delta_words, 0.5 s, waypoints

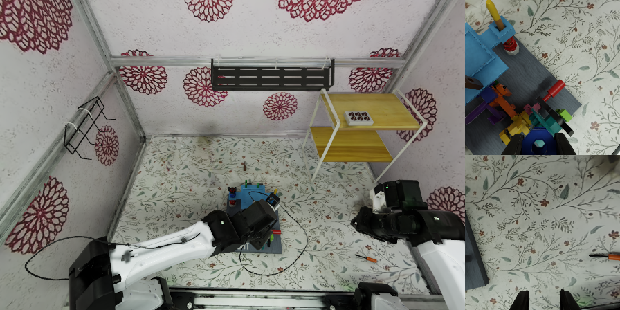R 376 637 261, -7 92 38, 92 21 -34, 29. L 87 664 270, 45 79 42, 69 -1 -72, 24. Camera 833, -1 76 65, 100 1 0

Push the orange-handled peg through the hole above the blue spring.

R right 23 down 25 near 8 tipnear 3 cw 17 tipleft 2 open 1 L left 56 down 27 away 4 ccw 1 close 24
